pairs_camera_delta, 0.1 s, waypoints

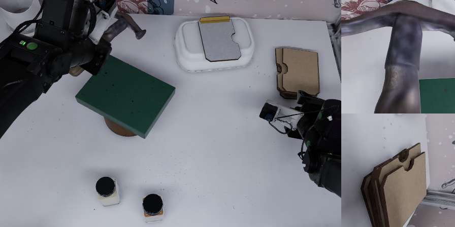R 324 -27 846, 2 -56 83, 21 -81 -55, 47. L -159 -151 727, 17 -28 95, 84 54 1, 31. Camera 833, 4 -45 -89

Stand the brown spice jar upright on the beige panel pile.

R: position x=-38 y=+24 z=-32 rotation rx=-5.7 ry=-5.5 rz=+1.2 grip=+1 | L: position x=+0 y=+1 z=+0 rotation rx=+0.0 ry=+0.2 rz=+0.3 grip=-30
